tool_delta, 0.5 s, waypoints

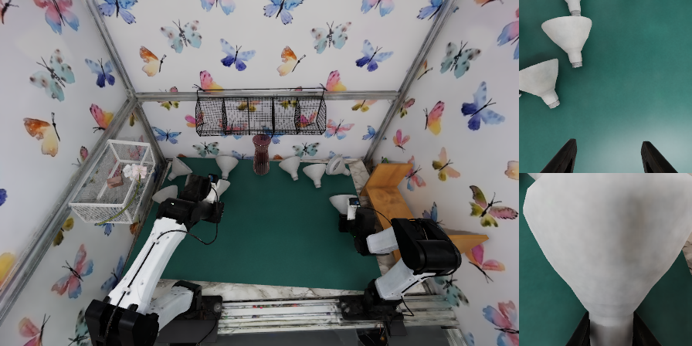R 387 853 503, 2 57 82, 100 -1 -2, 34. L -159 663 418, 15 82 55, 96 0 -27, 58. Camera 885, 0 75 66, 100 -1 0

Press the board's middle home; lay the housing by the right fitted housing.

R501499475501497500524 L499500500500500500499
